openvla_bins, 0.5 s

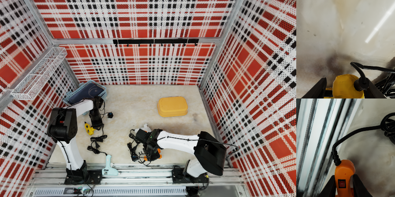R 7 352 779, -13 71 69, -40 -68 62, 26. L -368 198 942, -13 71 69, 45 66 -60, 56. Camera 881, 0 -64 -77

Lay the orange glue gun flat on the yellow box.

123 92 103 133 127 140 0 128 128 128 128 128 128 165
